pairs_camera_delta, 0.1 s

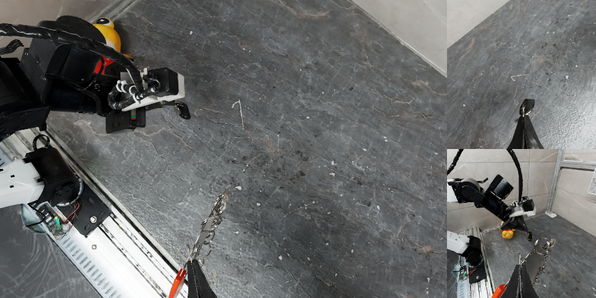R -28 130 374, -30 -86 42, 95 -29 7, 1. L -94 -75 584, 72 2 70, 5 100 -8, 2. Camera 750, 0 -26 -97

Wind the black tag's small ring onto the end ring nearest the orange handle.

R: rotation rx=+0.1 ry=-0.1 rz=+0.0 grip=-1 | L: position x=-2 y=+5 z=+48 rotation rx=-8.1 ry=-9.6 rz=-7.3 grip=-2
